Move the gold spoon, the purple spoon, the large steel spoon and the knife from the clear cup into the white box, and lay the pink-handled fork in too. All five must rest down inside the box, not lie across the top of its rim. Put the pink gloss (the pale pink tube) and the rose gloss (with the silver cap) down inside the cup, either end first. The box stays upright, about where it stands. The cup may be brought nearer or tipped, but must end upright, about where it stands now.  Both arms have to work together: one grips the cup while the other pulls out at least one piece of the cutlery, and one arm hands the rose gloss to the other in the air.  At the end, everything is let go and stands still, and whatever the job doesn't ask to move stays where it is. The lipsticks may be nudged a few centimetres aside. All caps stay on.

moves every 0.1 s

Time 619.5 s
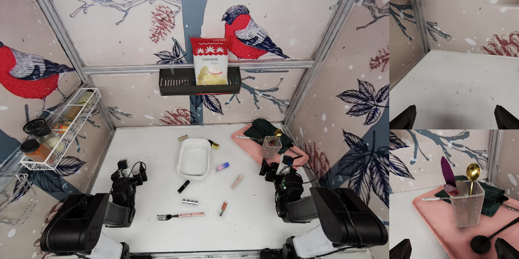C546 R589675361511517598599510488089 L422676357479517596598501521089

R507507511500499498500
R514513522500498496500
R518515529501497495500
R512502524504496495500
R507494521507495494500
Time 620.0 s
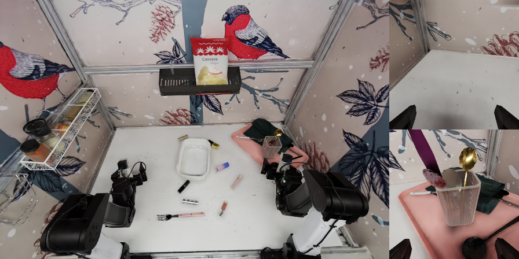C546 R594684367511523597599508487089 L422676357479517596598501521089

R505493519507495494500
R507498519505496494500
R507499516504496495500
R505498513504496496500
R504498511503497496500
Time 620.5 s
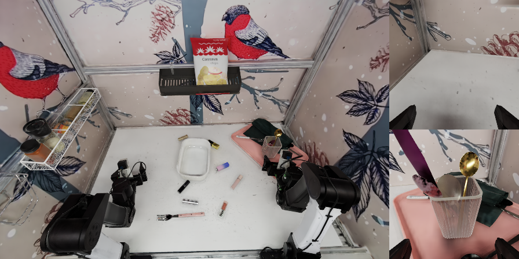C546 R597684373508518598600504491089 L422676357479517596598501521089

R503499510503497496500
R504499509502498496500
R505500509502498497500
R504500508502498497500
R503500506502498498500
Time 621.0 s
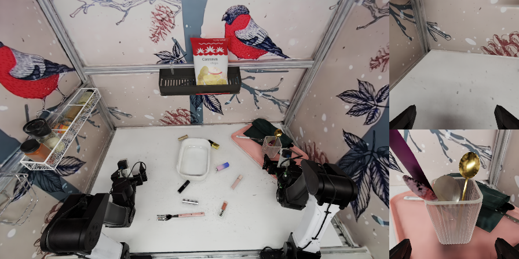C546 R598685376507517598600502493089 L422676357479517596598501521089

R501499504502499498500
R501498503
R501497503
R501497503
R501497502
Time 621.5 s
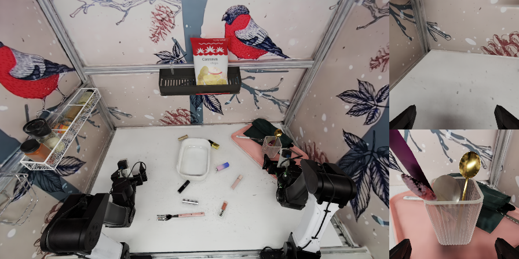C546 R598685376507517598600501493089 L422676357479517596598501521089

R501498502
hold
hold
hold
hold
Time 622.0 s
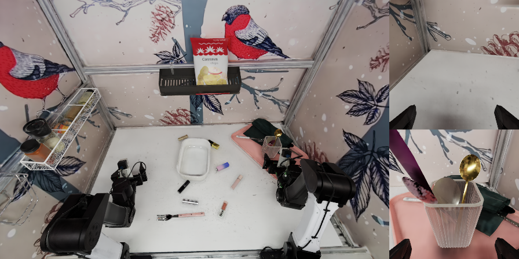C546 R598685377507515599600500493089 L422676357479517596598501521089

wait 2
R501505512
R502510523
R502510522
R501510520
R500510517
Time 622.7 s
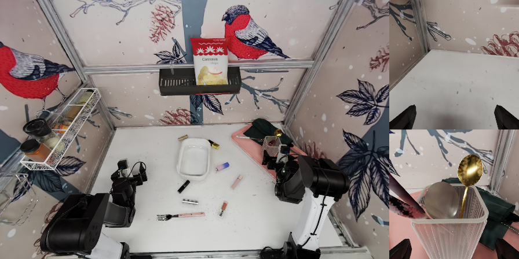C546 R600686384507513599600500493089 L422676357479517596598501521089

R501511519497501501500
R499512513496501501500
R497512510495500501500
R497512509496500501500
R496512510496500501500
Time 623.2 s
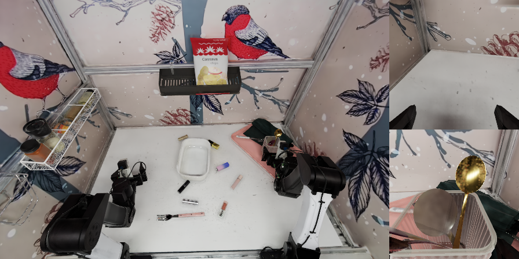C546 R601687390507512599600500493089 L422676357479517596598501521089

R496512509496500501500
R495511508496500501500
R496510509497501501500
R496510509496501501500
R496510506496501501500
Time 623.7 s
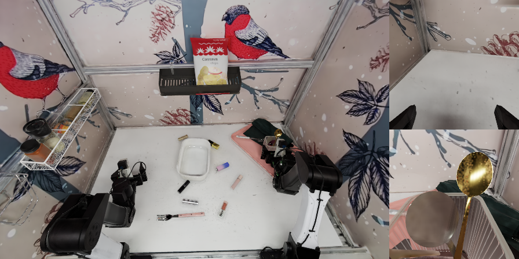C546 R601688394506513599600500494089 L422676357479517596598501521089

R496509502496501501500
R496509500497501501500
R496509500497501501500
R496509500497501501500
R496507500497501501500
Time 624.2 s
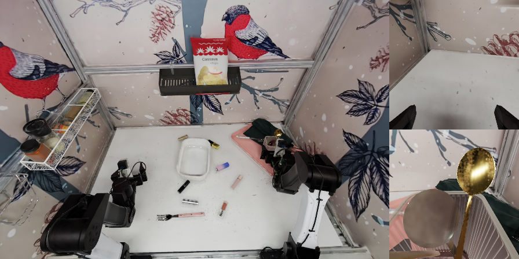C546 R601689394507514599600500493089 L422676357479517596598501521089

R497506500
R499505500
R500503500
hold
hold
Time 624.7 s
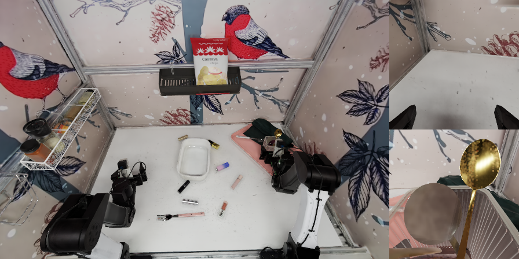C546 R600690394508516598600500492089 L422676357479517596598501521089

hold
hold
R500499500500499500461 L514497495498505505460
R500499500500499500461 L528494490495510510460
R500499500500500500479 L526494490495509510467
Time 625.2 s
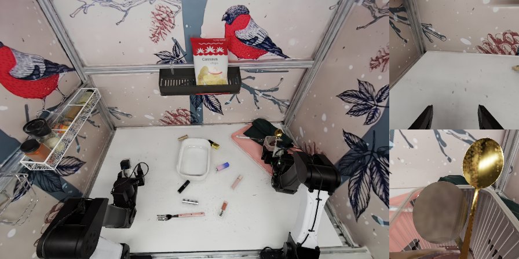C546 R600691394507516598600500493068 L427673356484517597599504515047

R500499500500500500483 L528495486493511513488
R500499500500500500483 L529504484489511516494
R500499500500500500483 L524508486489509513500
L527508485489510515500
L527510484488510517500
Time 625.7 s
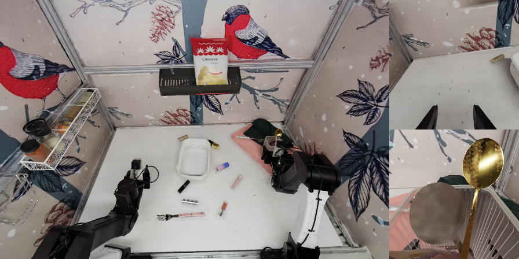C546 R600691394507516598600500493068 L439670352497521598598518499039

L521508487490508514500
R500484500 L520502489492507513500
R500469500 L517502491492506513500
R500455499 L522498490493508514500
R500455499503499499490 L516497493495506511500
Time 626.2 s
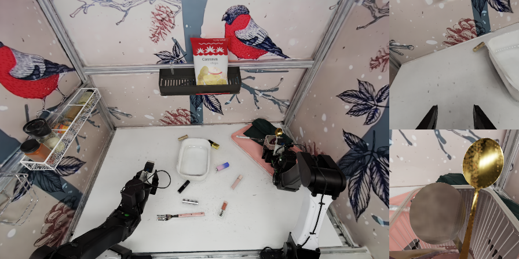C546 R600687394507521597600501493068 L449670347507528596594531484039

R496449492504495497490 L517497492494506512500
R491451484502491495490 L522497490493507514500
R490456482501489495490 L523494489494508514500
R486460476501484492490 L526492488494510515500
R484471470499481490490 L527494486493510518500
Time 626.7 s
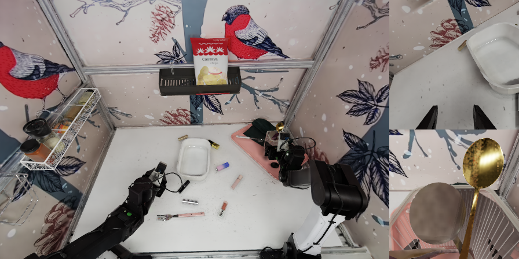C546 R597675388498525597600498503068 L460667344515536592585542469039

R486483474499484492490 L520496488494508514500
R481485473498482491490 L521495487494509515500
R479484471498479490490 L523496486493509517500
R483483475500483491490 L519495489495507514500
R482480472501481491490 L523494488494509515500
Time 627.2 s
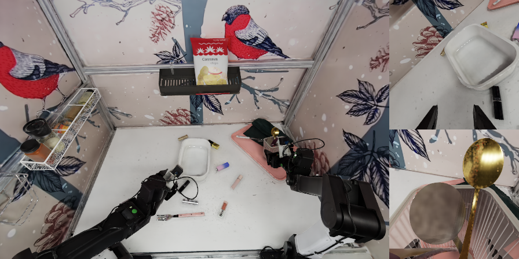C546 R592675378483535592597492521068 L472664339524544587573551455039

R479483470500478490490 L523498487492509518500
R483486474500482492490 L517499490494507515500
R481486471499480492490 L522496487494509515500
R478488467498478491490 L523498485493510517500
R482488473499481493490 L518498489494508515500
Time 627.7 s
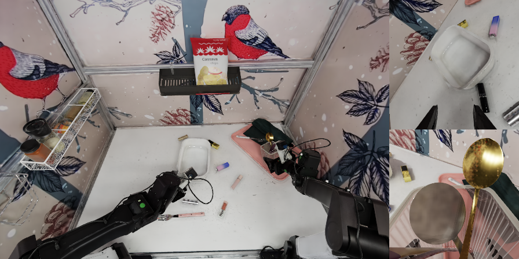C546 R587673366467544583590487542068 L484662335528555579556558440039

R480485471500479492490 L522496488494510515500
R479485469499477492490 L522497486494510517500
R483483476501481493490 L517498489495508515500
R481480473501479493490 L522496486495510515500
R479481469500477493490 L522497485494511518500
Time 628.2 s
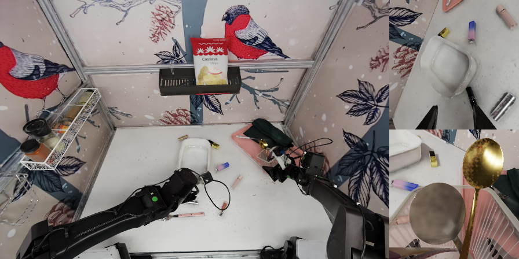C546 R582673357457553573579484559068 L494660331530563572540560431039

R483482475501481495490 L517497489495509515500
R481482471500479495490 L522496486494511516500
R478484466498477494490 L521498484493512518500
R481484472499481496490 L517499487494510515500
R478483468499480496490 L521499483494512515500
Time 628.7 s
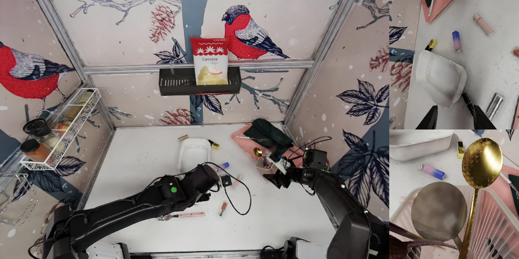C546 R578672345448564557562483576068 L506656327529572563518560422039

R476485464498478496490 L521500481492513518500
R479486471499481498490 L518499485494511515500
R477486468498479497490 L522499483493512516500
R476487464496478496490 L519501480492513519500
R480487470498482497490 L516500484493511515500
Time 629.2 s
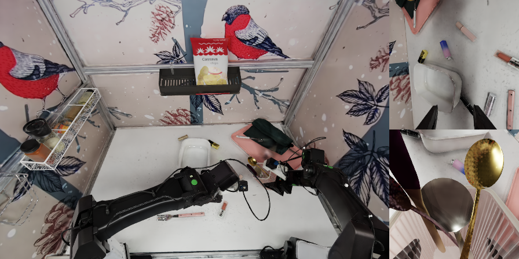C546 R572670335442572539543485589068 L519653323526580554498557418039

R479490467497481496490 L519500481492513516500
R480493464496481496490 L514502480491513518500
R482493469496483497490 L515500483493511516500
R487501477498488499490 L510504483493510515500
R491507485499492500490 L500507484494508515500
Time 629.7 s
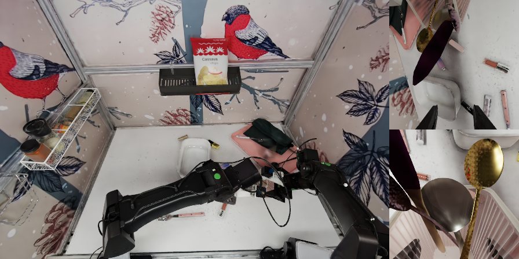C546 R568671326442577525525488596068 L529651319522586546481550415039

R492512488500494501490 L500504488495507513500
R492514489500495502490 L500504489495506511500
R493512491500496502490 L499505489496506510500
R493508494501497502490 L498505490496505509500
R493507495501497503490 L498505490496504509500
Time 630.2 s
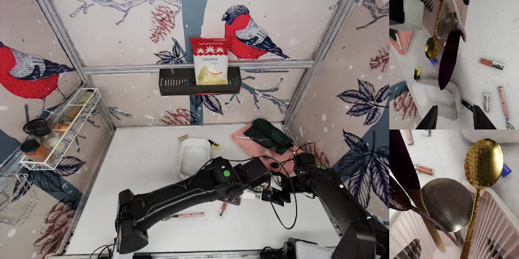C546 R567676324443579522522488597068 L531650317519589542473546415039

R493507494501497503490 L499504491497504508500
R493507494500497503490 L499505491497504508500
R493507494500497503490 L497505491497504508500
R493505494500497503490 L496505493497503507500
R493503494499497504490 L495505494497502506500
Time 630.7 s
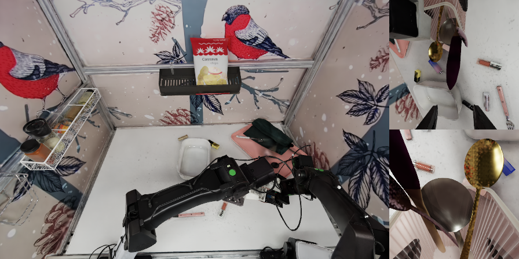C546 R567679324443579523521487597068 L533650316517590540470544415039

R493501494499498504490 L494506494497502506500
R493500494499498504490 L494506494498502505500
R493499494500498504490 L495506495498502505500
R493499493499498504490 L495506495498501505500
R493498494499498504490 L495505495498501504500
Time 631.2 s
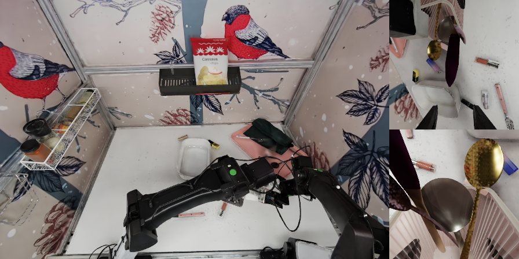C546 R567680323443579522520488597068 L533650316516591539468542415039

R493497496500498504490 L497504497499501503500
R494497497500499504490 L499501498
R495497497500499503490
R497497498
R498497499
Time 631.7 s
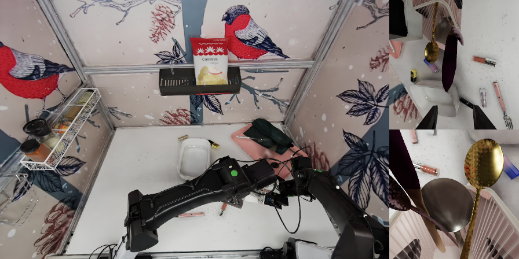C546 R566680322440578520519489598068 L532651315514591538466541415039

R500498500
hold
hold
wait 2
L512502500499501499500
L521504499499502498500
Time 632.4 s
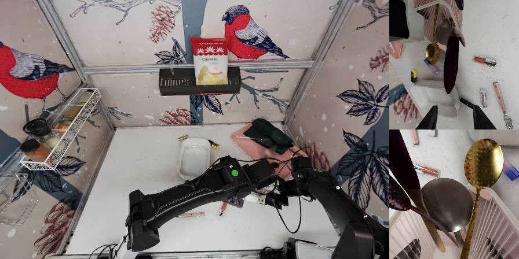C546 R565679322440577520519489598068 L534651315514591538466541415039

L523505498499502498500
L517511498498502501500
L512511500
L509511502
L506510501498501502500
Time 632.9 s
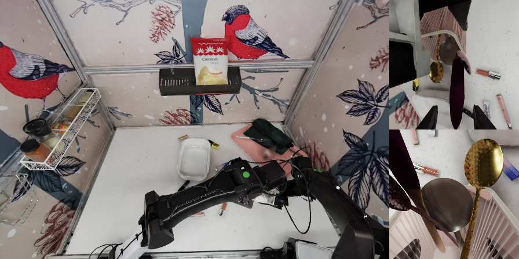C546 R565679322440577520519489598068 L541655316516591537465541416039

L503509502
L502507503499500502500
L499508503
L500510504499500503500
L499512505499500503500
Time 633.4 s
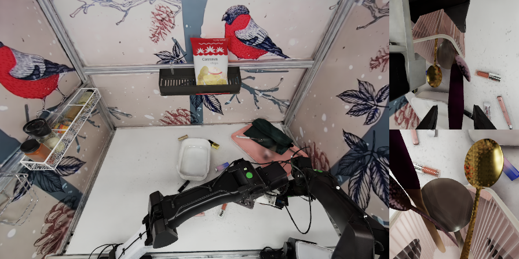C546 R565679322440577520519489598068 L542657316514592537463539416039

L499511504499500503500
L499507503
L498504502
L498503502
L499502502
L499502502
L498502502
L499502502
L499501502
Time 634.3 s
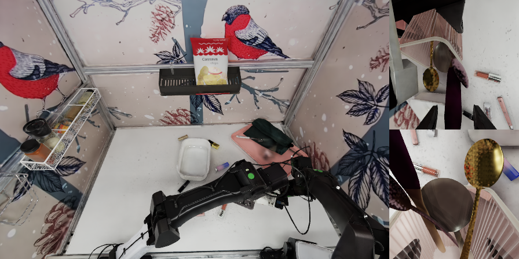C546 R565679322440577521519489598068 L543659316513592536462538416039

L498501502
hold
hold
hold
hold
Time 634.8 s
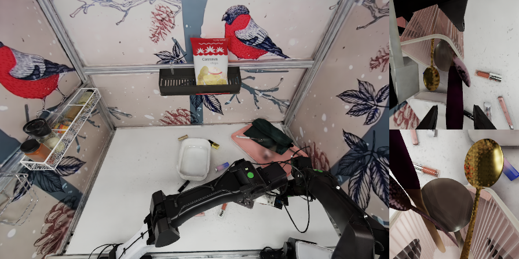C546 R565679322440577521519489598068 L542659317512592536462538416039

hold
hold
hold
hold
hold
L500499499500500500461
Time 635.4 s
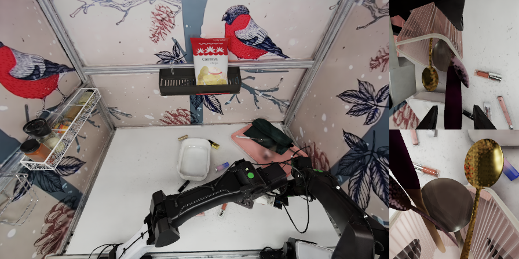C546 R566679322440577521519489598068 L542660317512593536462538416029

L500499499500500500461
L500499499500500499483
L501499500500500499483
L501498500500500499483
L501496499
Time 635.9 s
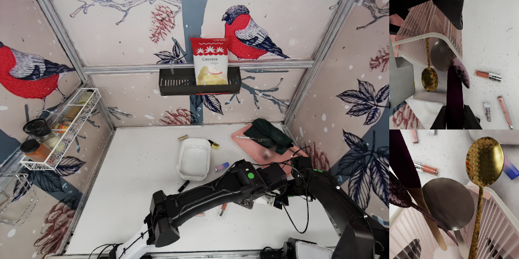C546 R566679322441578520519489598068 L542660317511593536462538416018

L501496499
L501496500
L501496500
L501496499
L491485498500500497490
L481474497500500495490
L476467497500500494490
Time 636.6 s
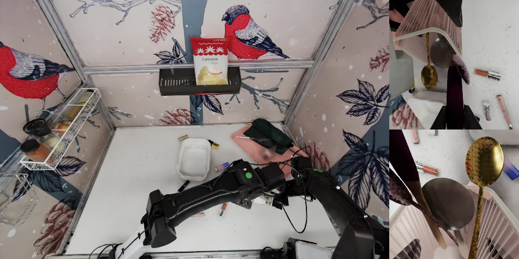C546 R566679322440578520519489598068 L541660317512593536462538415018

L473458497501500492490
L473458496502501492490
L476466497502501493490
L476467498501500493490
L476466499501500492490
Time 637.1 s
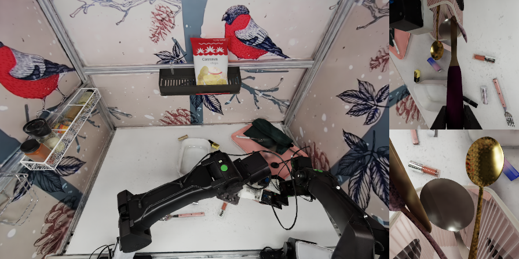C546 R566679322440577521518488598068 L529644315520591537466541416018

L477469499501500493490
L473468500501498493490
L471468503501496492490
L474476504500496494490
L477486514499490493490
